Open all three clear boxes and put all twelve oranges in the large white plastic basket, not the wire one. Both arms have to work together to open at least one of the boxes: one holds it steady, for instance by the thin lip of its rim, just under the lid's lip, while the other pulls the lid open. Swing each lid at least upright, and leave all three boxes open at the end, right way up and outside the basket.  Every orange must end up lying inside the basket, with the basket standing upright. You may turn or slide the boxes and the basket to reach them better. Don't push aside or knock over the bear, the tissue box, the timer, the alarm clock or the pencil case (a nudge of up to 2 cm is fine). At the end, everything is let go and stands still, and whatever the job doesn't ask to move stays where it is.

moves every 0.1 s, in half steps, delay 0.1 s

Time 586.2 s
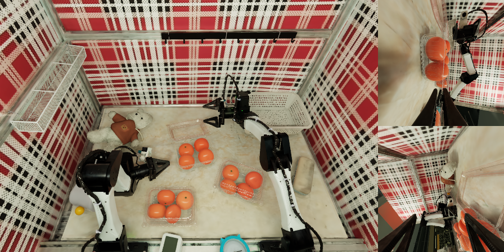C550 R515684421401510505510599486088 L476699365591514540514401504013

R486486474504524457500 L476488475505496525500
R489510469500522452500 L473508475503494531500
R500524464496520447500 L466518475504490538500
R509522461498518446500 L459522478506488542500
R514512457499514444500 L452520478506490545500
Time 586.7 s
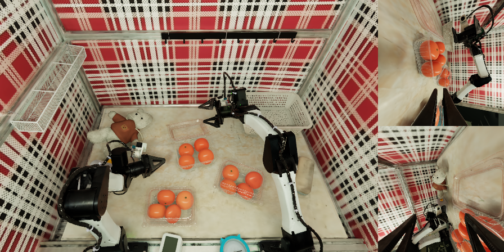C550 R512684417409537517534593483088 L471694363586526544530405496013

R516502453501512443500 L447518479507490548500
R516496451501510443500 L438510478507492548500
R513490451501508443500 L432498479508492546500
R513486451500508445500 L427492476506494545500
R514484449500508445500 L426488470502496544500
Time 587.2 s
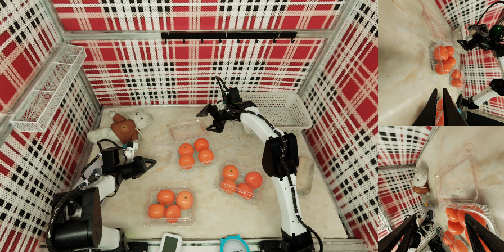C550 R513688410425563520559577478088 L462693360575541552552415493013

R517488444498510446500 L422482465500498543500
R520488444498510446500 L421480460497498544500
R520482458499508461500 L446490462496500531500
R522482459500510464500 L448490459493502532500
R523482458499512461500 L443488455491502532500
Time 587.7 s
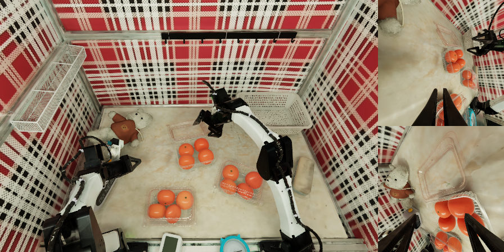C550 R513691401448583519579555473088 L447688357561555557571430493013

R520478463500510467500 L445482464493502529500
R514476457500510467500 L443474460493504532500
R517482456500512467500 L441476451492506533500
R520484458499514466500 L441476451491506532500
R521484464499512468500 L440472449491506532500
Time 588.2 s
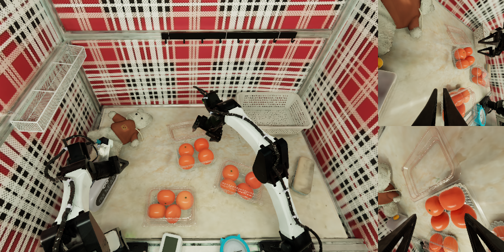C550 R513694393469593518588535468088 L433682352547568556583445496013

R520484470500512471500 L441472444486510532500
R521498471497512472500 L440470441486510532500
R523506477495510475500 L460482452487510523500
R519514482492506480500 L471492452483510518500
R519524486492506483500 L476498456484510513500
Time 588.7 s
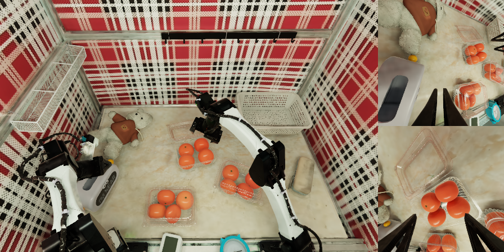C550 R514689389480596521590526466088 L422675346536577553592461495013

R519530486489504483500 L470490459484508513500
R517528485490504486500 L473488465487506513500
R513526487492502487500 L480492468489506509500
R512522486493502488500 L489498473489506505500
R509516489494502491500 L489500476491506503500
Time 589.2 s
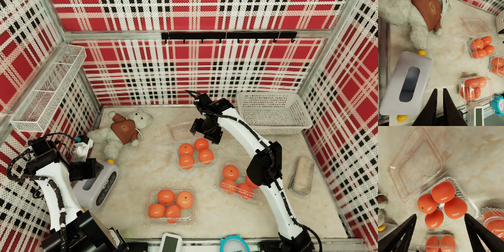C550 R515691389484597519591522464088 L417673341530582549595468495013

R508516491494502491500 L490498479491504503500
R508516491496502492500 L489494481492504504500
R508516491496502492500 L490494479492504504500
R508514491496502492500 L489494481492504504500
R507510493496502495500 L493498481493502503500
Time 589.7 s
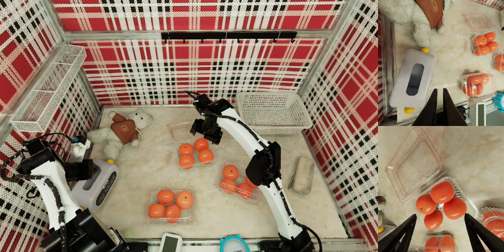C550 R515692389486597519591520464088 L414671340528584547596471494013

R506510494 L497502486493502500500
R504506498 L500502488
R501504498 L500502488
L501502491
L501502491
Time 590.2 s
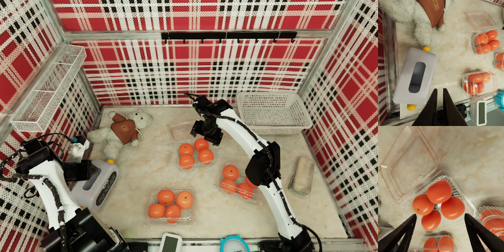C550 R516693388488598517591518463088 L414671338528585546596472494013

L500502493
L501500496
hold
hold
hold
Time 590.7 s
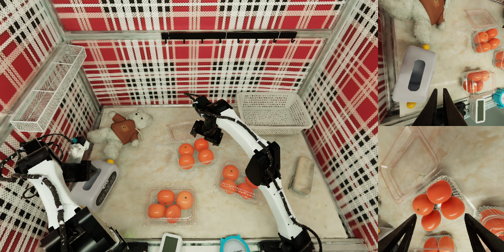C550 R516694388488598517591518463088 L414671337528585544596471494013

hold
R497514505500494500500
R496528509503490499500
R492550516504486501500
R486560524507480500500
R484532528511482505500
R479522532513486506500
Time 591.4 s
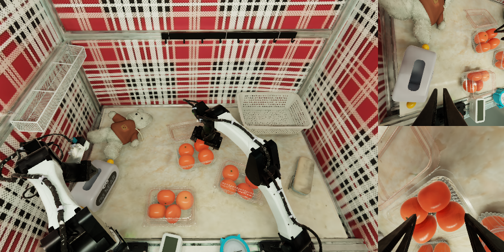C550 R516703387490598514593514467088 L414671337528585544596471494013

R481528528509490504500
R486526522507494504500
R486532517503494502500
R488530514
R486526514
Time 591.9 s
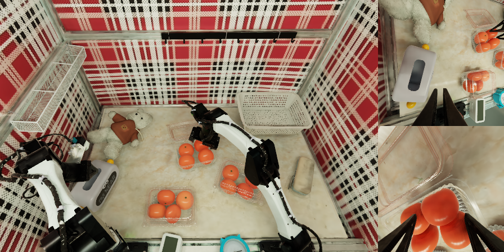C550 R514708391488598517594517471088 L414671337528585544596471494013

R487522513
R488512511
R487510513503496502500
R487512513
R487516513
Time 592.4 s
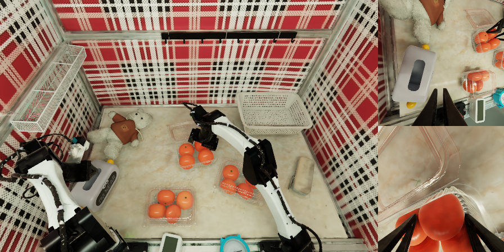C550 R513711392488598517594517471088 L414671337528585544596471494013

R487512513
R488504511505496503500
R491500511505498503500
R492498509
R493498507
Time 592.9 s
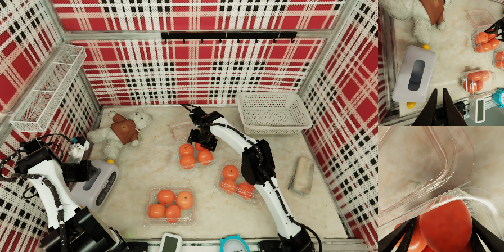C550 R512713392488598517594517471088 L414671337528585544596471494013

R494498506
R494498506
R494498506502498501460
R495498504502498501460
R495498504502498501472
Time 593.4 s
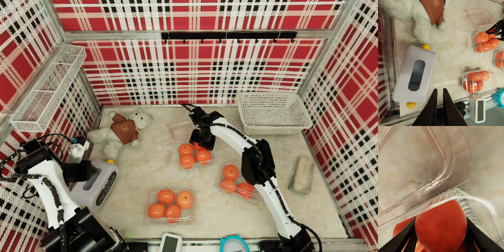C550 R512714393487598518594517472064 L414671337528585544596471494013

R497498505502498501478
R498498503502498501478
R498498503502498501478
hold
hold
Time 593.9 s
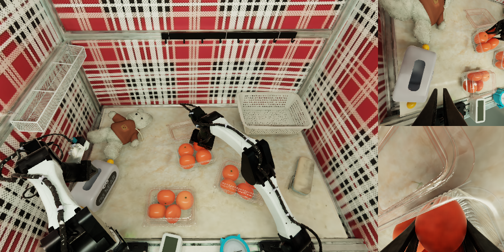C550 R512714393487597518595518473064 L414671337528585544596471494013

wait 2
R502476497502500501490
R503456495503500502490
R507412490508500506490
R510368485512500508490
R529336500520506513490
R527356503518506512490
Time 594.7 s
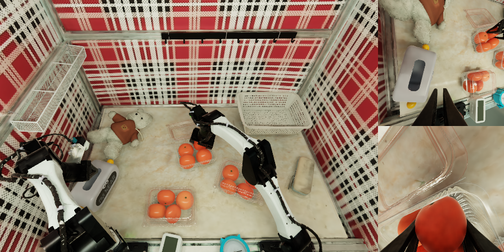C550 R512706392486597520594520474064 L414671337528585544596471494013

R546362518521508512490
R564402526514512507490
R587424536511518502490
R595424541511520502490
R569430526511514502490
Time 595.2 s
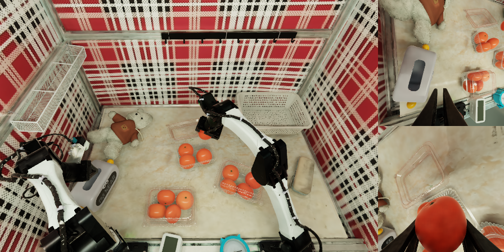C550 R521692398483594529591526469064 L414671337528585544596471494013

R566426524513512502490
R571424523513512502490
R582422528515514503490
R568426521513512502490
R576426523516514501490
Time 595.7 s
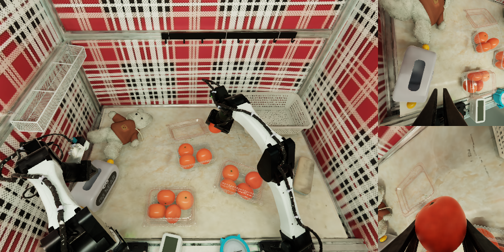C550 R531687403485593533589527464064 L414671337528585544596471494013

R577426525518514502490
R587424528518516502490
R568434521515512503490
R573440524516514501490
R576438526519514503490
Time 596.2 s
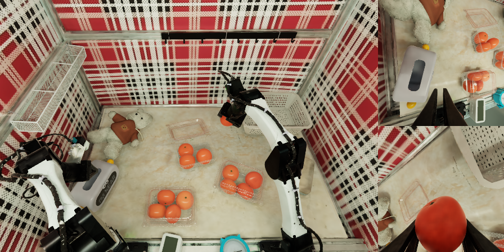C550 R545682409488591539585529457064 L414671337528585544596471494013

R584432532522516503490
R568436524521512502490
R572440526521514502490
R573446527521514502490
R586448530522516503490
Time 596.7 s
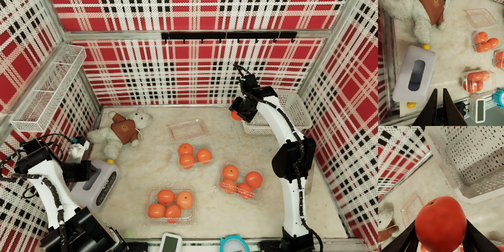C550 R557678415491588546582533453064 L414671337528585544596471494013

R567450522521512502490
R574454525521512502490
R574456530521512502490
R584462536521514502490
R564462526519512500490
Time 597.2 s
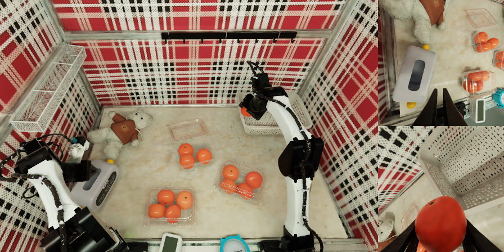C550 R571677421495585553577537448064 L414671337528585544596471494013

R567476530518512502490
R566492531516512501490
R576500538516514501490
R559496530513510502490
R565508533512512500490
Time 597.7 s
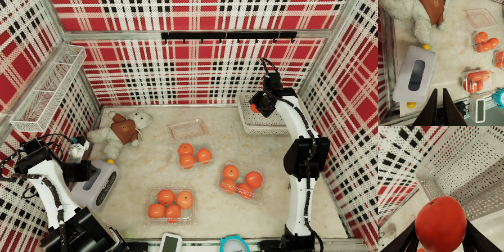C550 R582677426499581558573540445064 L414671337528585544596471494013

R564528537509510501490
R570544543507512500490
R557538533504510501490
R559532534506510502490
R563520539512510500490
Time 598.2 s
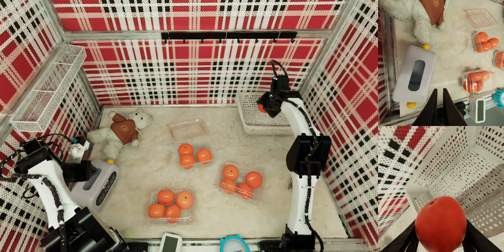C550 R594684431503580560569541441064 L414671337528585544596471494013

R571516549516512501490
R560510540514510500490
R563512539514510500490
R563512542516510501490
R573516548519512500490
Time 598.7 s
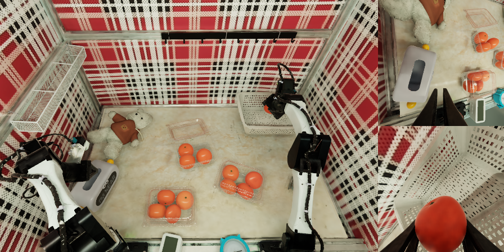C550 R604690437507578562566543438064 L414671337528585544596471494013

R560512540516510501490
R562520536514510500490
R561524538516508501490
R562526544519508500490
R553520535516508501490
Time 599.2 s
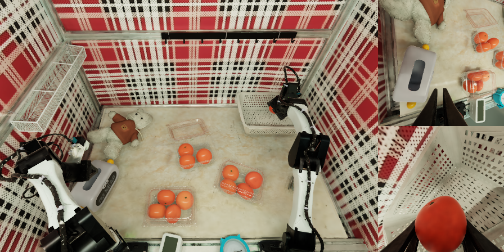C550 R615699443512574566562546437064 L414671337528585544596471494013

R546522528513506502490
R536516526514504500490
R528512526514504500490
R528514523512502500490
R527518518509502501490
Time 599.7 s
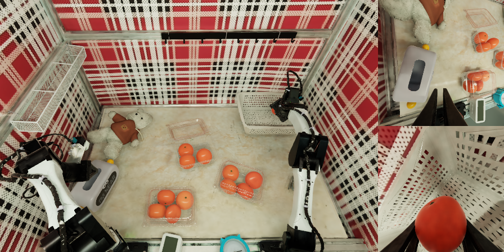C550 R620705447513572568560549437064 L414671337528585544596471494013

R524514514507502500490
R523506513509502501490
R521500512510502499490
R518502512509502501490
R519512508506502502490
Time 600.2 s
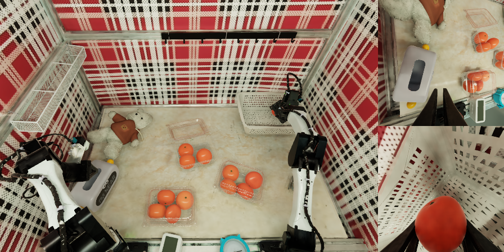C550 R622708448514571569560550437064 L414671337528585544596471494013

R518522505
R518520502
R516512501
R516508501
R514506500
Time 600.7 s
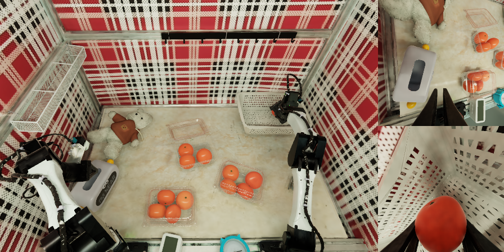C550 R622710449514570570560550438064 L414671337528585544596471494013

R514508500
R514508500
R513508499
R508508498
R501506498
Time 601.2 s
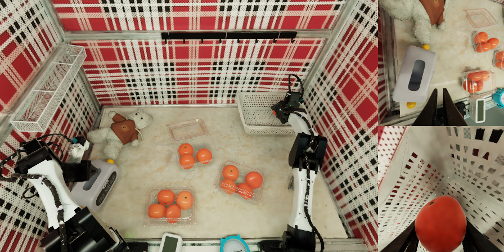C550 R624710449514570570559551438064 L414671337528585544596471494013

R497504501
R496502499
hold
hold
hold
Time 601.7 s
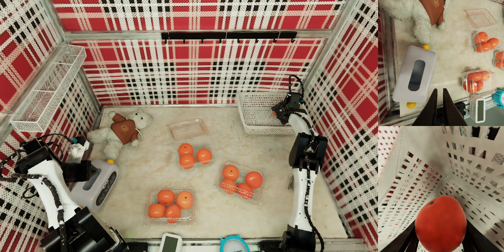C550 R625711448514570570559551438064 L414671337528585544596471494013

hold
hold
R500496500500500500521
R502498501500500500521
R500496500501500498517
hold
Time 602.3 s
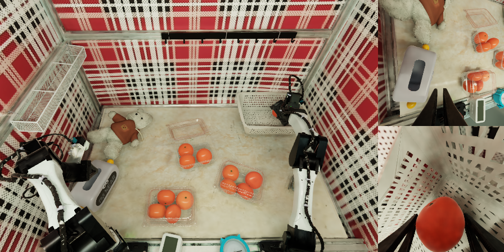C550 R625711448514570570559551437083 L414671337528585544596471494013

hold
R502494501
R500478493
R498464484
R492432480
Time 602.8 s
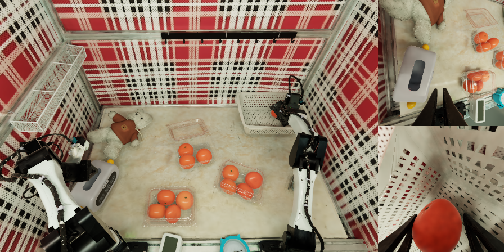C550 R625713448514570570559551437084 L414671337528585544596471494013

R487398480499500497500
R468358479501496491500
R453326476500492486500
R458344484504492486506
R438346478502488482506
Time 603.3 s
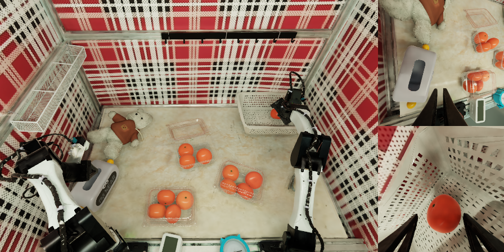C550 R620698445514571568561548437086 L414671337528585544596471494013

R427362462495486478500
R421386453488484478500
R417394452490484479500
R422400451490484482500
R451418458494490484500
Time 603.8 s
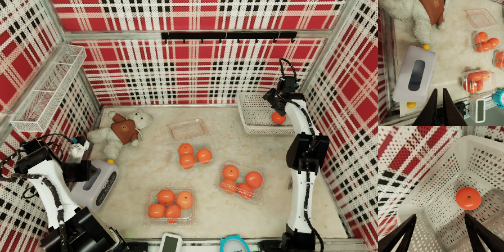C550 R604684440514574566572538442089 L414671337528585544596471494013

R452428456494492487500
R447434450492492490500
R431436445491488492500
R440442453493490493500
R437450451493490496500
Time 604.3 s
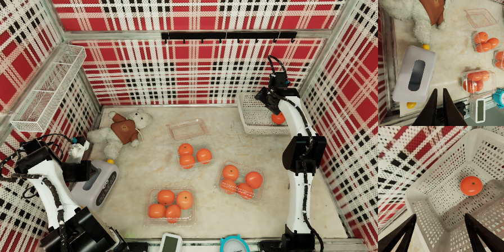C550 R592678434512577562577532445089 L414671337528585544596471494013

R437458446491492496500
R430464442489492498500
R445464449492494497500
R442470447491494499500
R441474444490494501500
